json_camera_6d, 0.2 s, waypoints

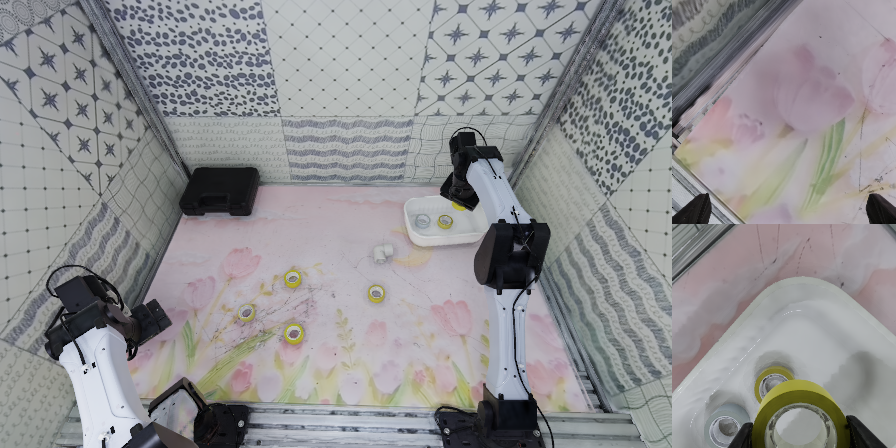R 364 -66 924, 29 31 91, 76 50 -41, 47. L -427 239 689, -25 34 91, 75 -53 40, 93. Camera 805, -3 -63 -77
{"right": {"position": [0.364, -0.066, 0.924], "rotation": [0.583, -0.807, 0.095, 0.761, 0.501, -0.413], "gripper": 0.047}, "left": {"position": [-0.427, 0.239, 0.689], "rotation": [-0.614, -0.780, 0.124, 0.749, -0.525, 0.404], "gripper": 0.093}}

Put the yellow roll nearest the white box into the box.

{"right": {"position": [0.366, -0.059, 0.924], "rotation": [0.578, -0.809, 0.109, 0.760, 0.484, -0.434], "gripper": 0.028}, "left": {"position": [-0.427, 0.239, 0.689], "rotation": [-0.614, -0.779, 0.126, 0.750, -0.525, 0.403], "gripper": 0.093}}
